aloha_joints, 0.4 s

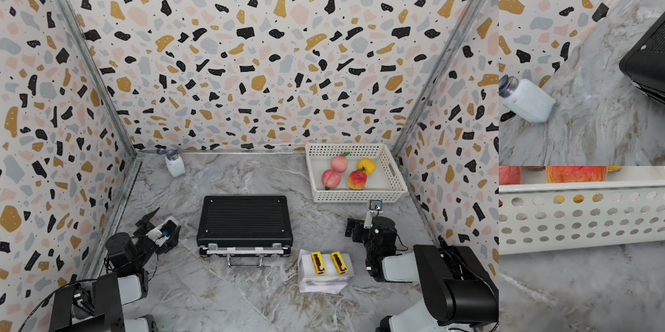R joints -2 90 18 45 9 1, 367 -340 63, 87 -19 -45, -17 -98 8, 94. L joints 19 77 9 54 38 48, 324 303 125, 92 -34 -17, -37 -69 -62, 82. Camera -126 47 873, 67 0 -74, 1 -100 0
[0.328, 1.338, 0.155, 0.945, 0.672, 0.835, 0.86, -0.032, 1.571, 0.318, 0.780, 0.156, 0.009, 1.00]

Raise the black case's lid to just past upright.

[0.519, 1.336, 0.127, 0.817, 1.219, 1.599, 0.85, -0.032, 1.571, 0.318, 0.780, 0.156, 0.009, 1.00]
